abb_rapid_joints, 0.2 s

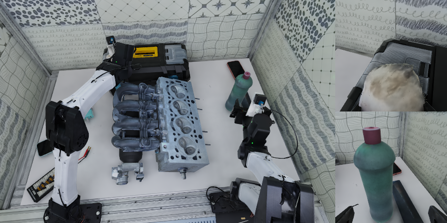R joints -17 61 13 39 0 0, 331 -400 163, 95 -28 -17, -28 -96 0, 88. L joints -27 129 118 -27 -43 -25, 587 142 195, 81 34 -48, 36 -93 -6, 55. Camera -90 -45 826, 53 -3 -85, -8 -100 -1
T_ROB_R: MoveAbsJ [-17.0,61.2,13.3,38.9,0.1,0.5], vmax, fine, tool0;
T_ROB_R: g_MoveTo 87.5;
T_ROB_L: MoveAbsJ [-27.1,129.4,117.6,-26.7,-42.6,-24.5], vmax, fine, tool0;
T_ROB_L: g_MoveTo 55.2;

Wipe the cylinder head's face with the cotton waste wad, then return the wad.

T_ROB_R: g_MoveTo 87.8;
T_ROB_L: MoveAbsJ [-26.8,130.1,116.8,-21.6,-43.1,-24.0], vmax, fine, tool0;
T_ROB_L: g_MoveTo 49.8;
